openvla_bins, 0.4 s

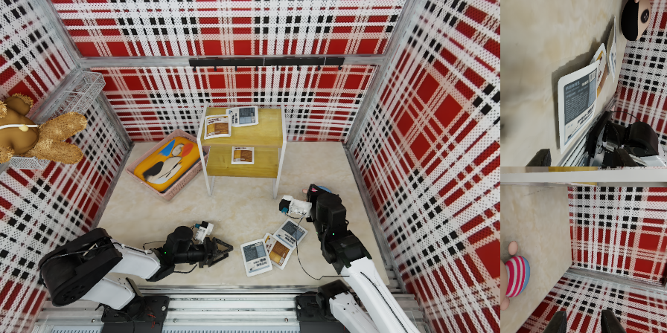R 203 81 754, 1 -50 87, 0 -87 -50, 25. L -82 299 815, 89 11 44, 40 -68 -62, 44. Camera 881, -1 -63 -77

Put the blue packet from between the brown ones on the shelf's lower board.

155 149 116 130 128 129 75 128 130 129 127 127 129 128
